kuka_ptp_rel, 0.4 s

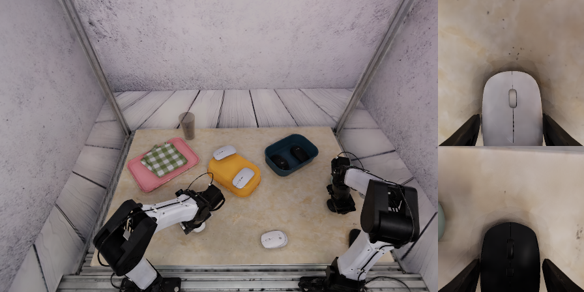R joints -13 102 59 -42 19 73, 298 -432 22, 2 -35 -94, -100 -4 0, 66. L joints -41 91 48 -43 -20 -79, 237 175 23, 27 21 -94, 62 -78 1, 67. Camera -131 65 885, 66 1 -75, 0 -100 -1

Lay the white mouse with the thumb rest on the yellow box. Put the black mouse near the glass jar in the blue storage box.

R: PTP_REL {A1 -0.11, A2 -0.28, A3 -0.02, A4 0.01, A5 0.32, A6 -0.01}
R: GRIP(20.6)
L: PTP_REL {A1 -0.12, A2 -0.23, A3 0.28, A4 -0.21, A5 -0.16, A6 0.12}
L: GRIP(22.2)
